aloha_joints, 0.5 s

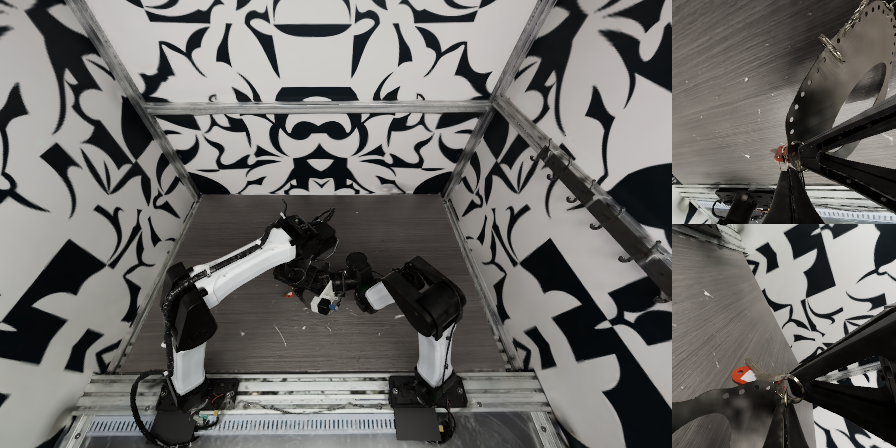R joints 34 112 39 65 -57 -72, 263 41 120, -2 100 -9, 42 9 91, 2. L joints -46 116 107 -89 -10 -28, 252 64 141, 1 23 -97, -34 -91 -22, 2. Camera -54 -53 802, 63 -1 -78, -1 -100 1
[-0.811, 2.024, 1.872, -1.548, -0.177, -0.490, 0.02, 0.601, 1.960, 0.678, 1.126, -0.998, -1.265, 0.02]

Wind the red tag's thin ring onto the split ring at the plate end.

[-0.811, 2.048, 1.897, -1.591, -0.172, -0.503, 0.00, 0.606, 1.959, 0.678, 1.125, -1.001, -1.265, 0.00]
